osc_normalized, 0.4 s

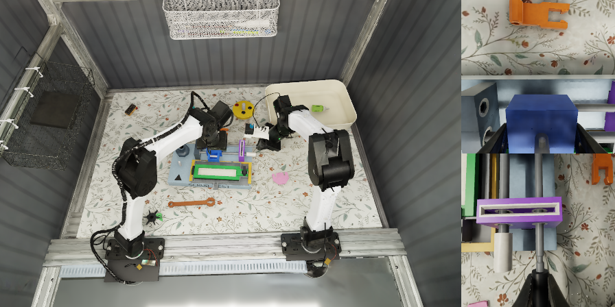R 363 -155 74, 6 51 -86, 100 -10 1, 16. L 362 24 89, 25 -4 -97, -10 -100 2, 60. Camera -182 -48 959, 50 1 -86, -3 -100 -3

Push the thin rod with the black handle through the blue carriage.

[0.006, 0.063, -0.001, 0.015, -0.004, 0.002, 0.74, 0.001, 0.002, 0.000, 0.000, 0.000, 0.000, -0.25]
